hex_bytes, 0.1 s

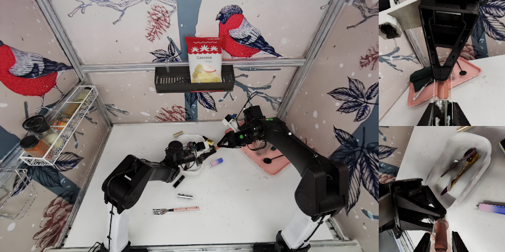R 134 604 464, -73 66 16, 65 62 44, 21. L 95 636 461, 95 0 30, 28 33 -90, 20. Camera 817, -1 72 70, 100 2 0

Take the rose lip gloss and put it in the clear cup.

800800800800800800F02800800800800800800E33
